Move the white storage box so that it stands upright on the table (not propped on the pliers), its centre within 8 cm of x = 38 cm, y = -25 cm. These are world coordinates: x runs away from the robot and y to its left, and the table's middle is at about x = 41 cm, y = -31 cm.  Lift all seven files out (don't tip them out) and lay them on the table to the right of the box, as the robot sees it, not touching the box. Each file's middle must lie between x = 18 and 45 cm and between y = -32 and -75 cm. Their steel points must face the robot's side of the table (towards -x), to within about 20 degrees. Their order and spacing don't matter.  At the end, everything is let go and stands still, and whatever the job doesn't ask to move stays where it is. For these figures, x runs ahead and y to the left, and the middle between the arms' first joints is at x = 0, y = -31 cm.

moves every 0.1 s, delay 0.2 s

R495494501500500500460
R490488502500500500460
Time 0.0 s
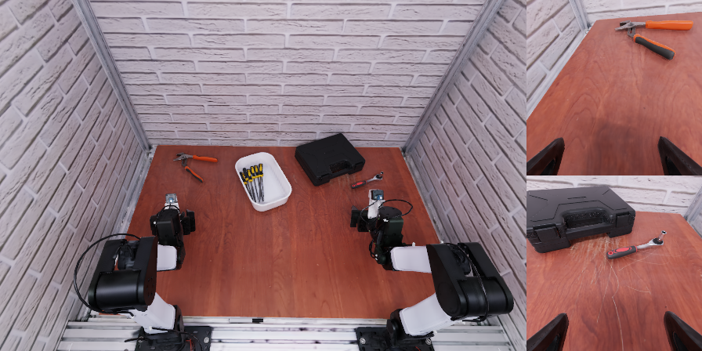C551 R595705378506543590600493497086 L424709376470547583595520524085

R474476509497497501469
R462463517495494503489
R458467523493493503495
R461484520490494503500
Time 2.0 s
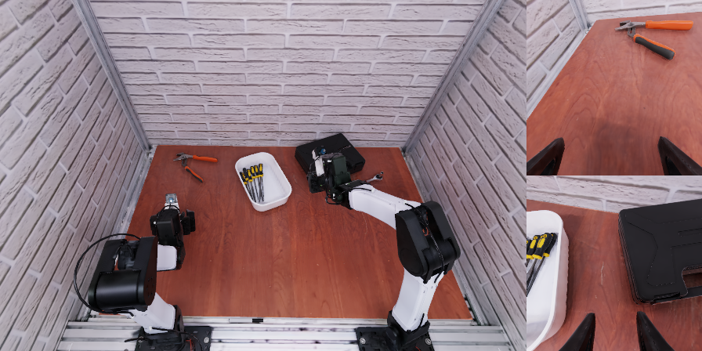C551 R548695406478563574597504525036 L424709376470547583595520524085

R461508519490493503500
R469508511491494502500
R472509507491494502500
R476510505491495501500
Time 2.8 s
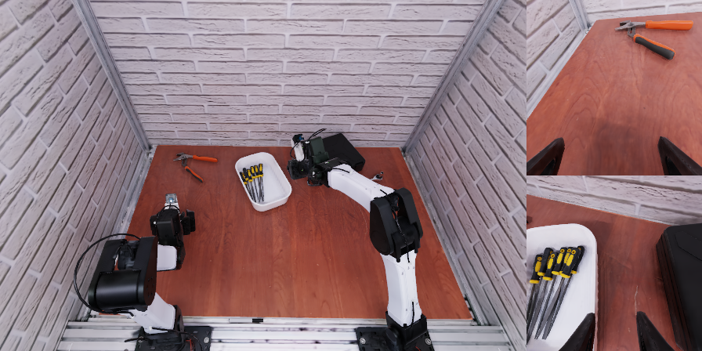C551 R531696417468569565593510534036 L424709376470547583595520524085

R487509500494498500500
R488508500495498500500
R487507501496499500500
R487507500497499500500
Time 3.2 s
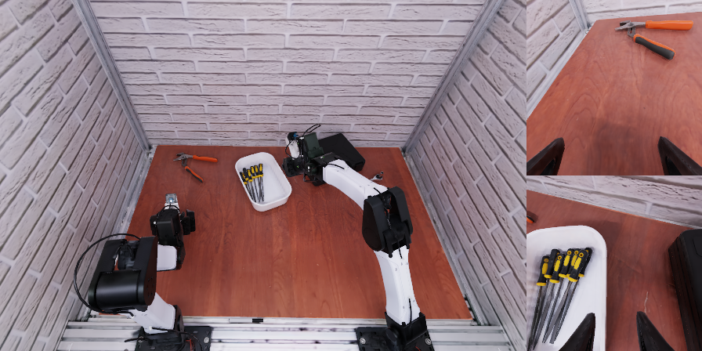C551 R527697419466572561592512537036 L424709376470547583595520524085

R488507501497499500500
R490506501
R493506500
R495506499
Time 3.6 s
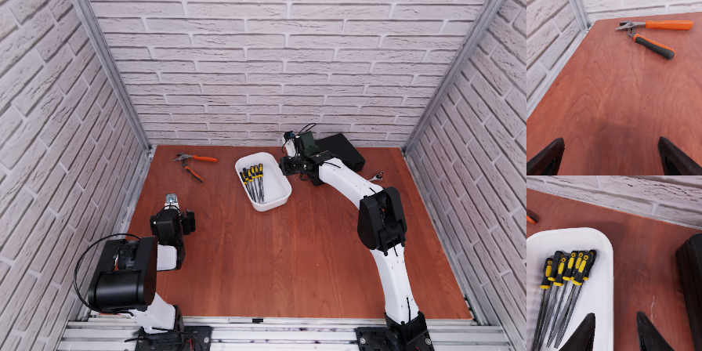C551 R524697420466572560592513537036 L424709376470547583595520524085

R496506498
R496505498
R496505499
R496505499
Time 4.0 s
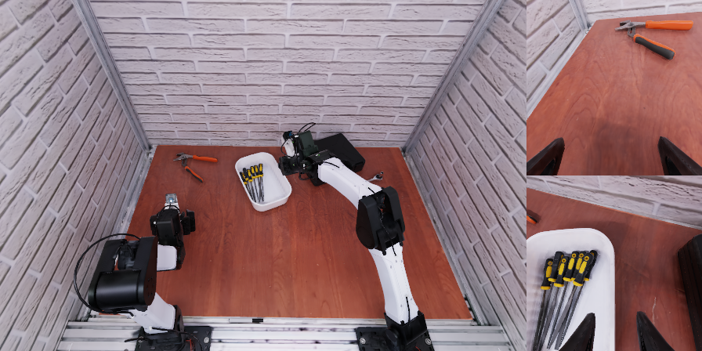C551 R524697420466573560592513537036 L424709376470547583595520524085

R496504499
R497503499
R498501499
hold
hold
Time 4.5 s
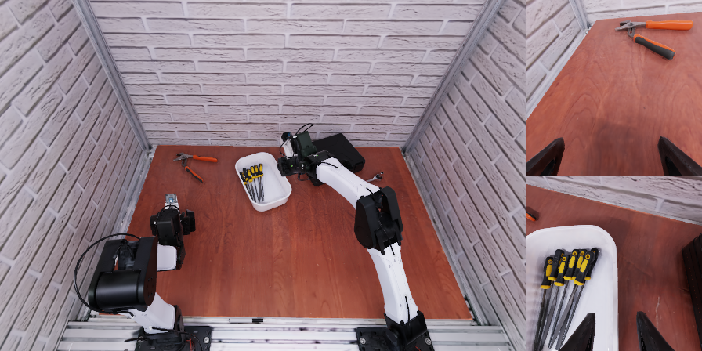C551 R523699420466574558592513537036 L424709376470547583595520524085

hold
R497507503500500501492
R495515506500500501492
R492527509500499500495
R490535511
R491529510
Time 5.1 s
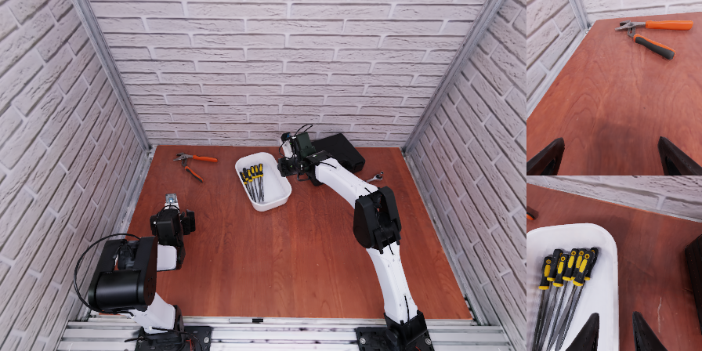C551 R523701421466574558592514537029 L424709376470547583595520524085

R492519509503499501500
R494503508504500502500
R495493508505500503500
R496492506505500502500
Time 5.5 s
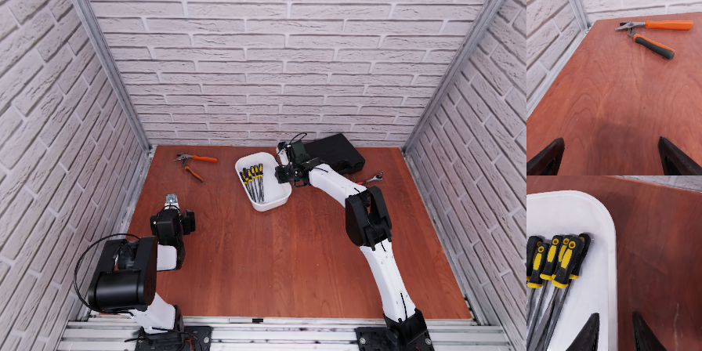C551 R521713422467577555592513537029 L424709376470547583595520524085

R497493505504500502500
R498494504503500501471
R499496503502500501471
R499497502502500501490
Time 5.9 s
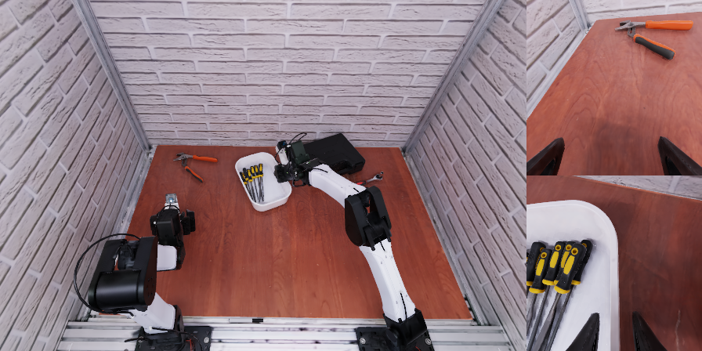C551 R520712423466575557592514537019 L424709376470547583595520524085

R500497502502500501495
R499497502502500501495
R500497502502500501495
R500491501
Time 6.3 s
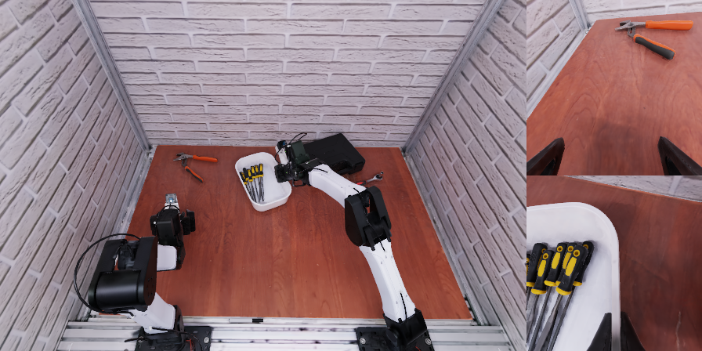C551 R520712423465574557592514537006 L424709376470547583595520524085

R500485500
R501474500
R501461500
R501456500
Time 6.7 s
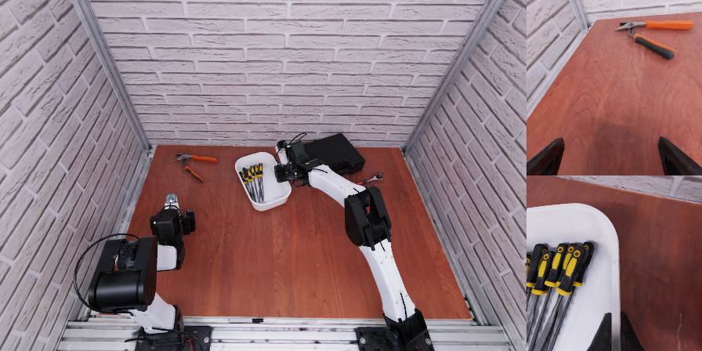C551 R520712423465574558592514538006 L424709376470547583595520524085

R500453501
R499460502
R499465502503500502495
R498469502503500502495
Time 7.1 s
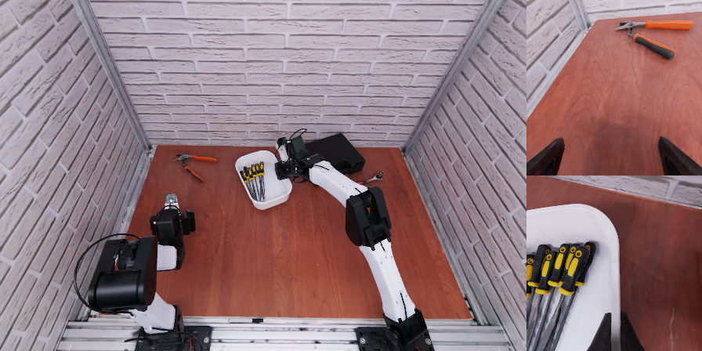C551 R520708423467576556592513537005 L424709376470547583595520524085

R498469503504500502495
R497469505505500503495
R496469505505499503495
R496471505505499503495
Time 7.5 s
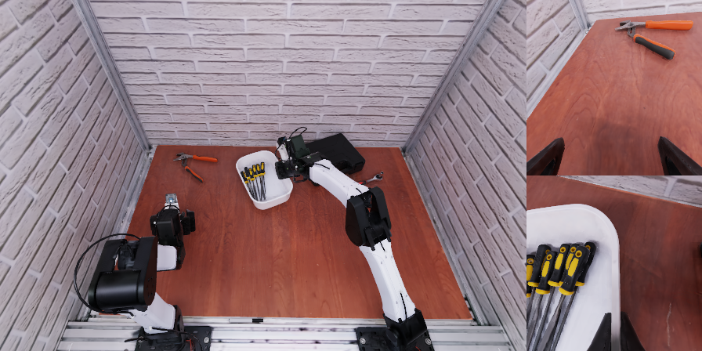C551 R521707422468577555592513536005 L424709376470547583595520524085

R497476504504499503495
R498483501503500502495
R499488499
R499491499
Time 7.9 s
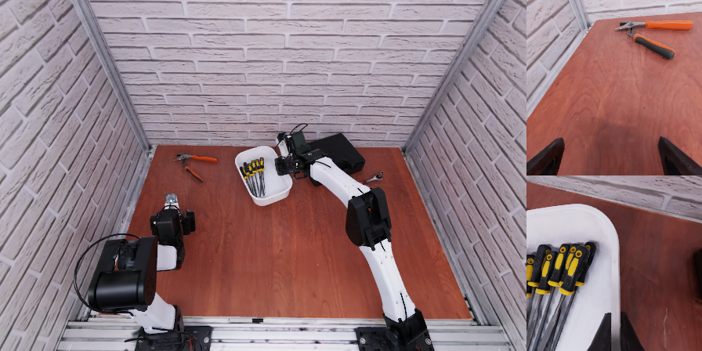C551 R520703424467575557592513537005 L424709376470547583595520524085

R499495499
hold
R499505499
R500507499
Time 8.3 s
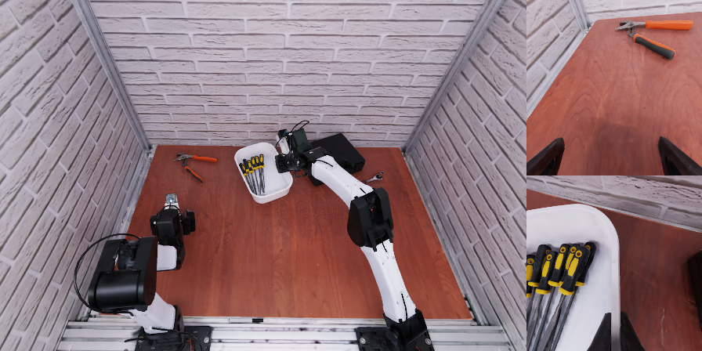C551 R520699424466573559592513537005 L424709376470547583595520524085

R500507499
R500506500
R500503501
R499502501
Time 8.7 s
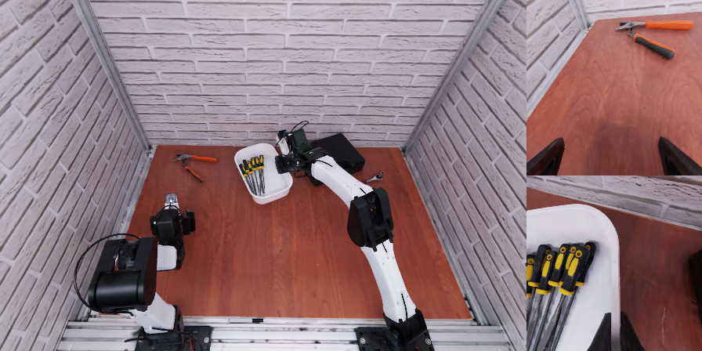C551 R520699423466574558592513537005 L424709376470547583595520524085

R499502501
hold
hold
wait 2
R500502500
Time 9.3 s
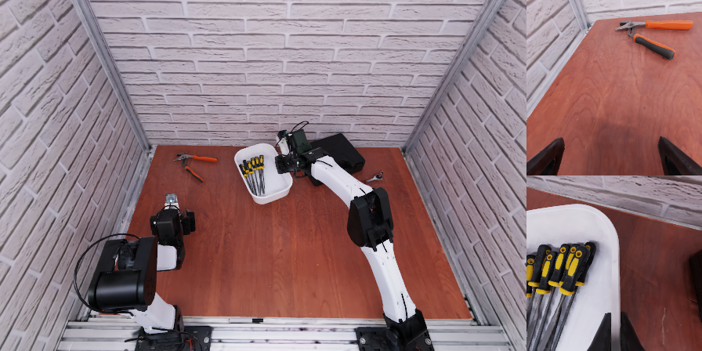C551 R520699423466574558592513537005 L424709376470547583595520524085

R500502500
R500502500
R502501495499502500495
R503500490499504500495
R507497476499507500495
R510486466501508500495
